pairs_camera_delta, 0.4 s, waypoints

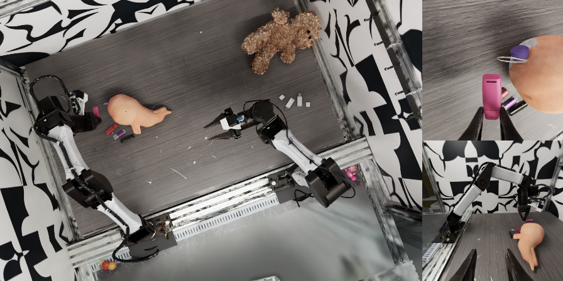R -3 -25 1130, -94 35 -1, -35 -94 8, 34. L -433 -74 1326, 34 -13 93, 93 -11 -35, 19. Camera 1389, 0 -5 -100

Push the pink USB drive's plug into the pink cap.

R: position x=+1 y=-3 z=-6 rotation rx=+0.9 ry=-0.7 rz=+0.8 grip=+1 | L: position x=+11 y=+26 z=+20 rotation rx=-7.7 ry=+4.4 rz=-1.3 grip=-6
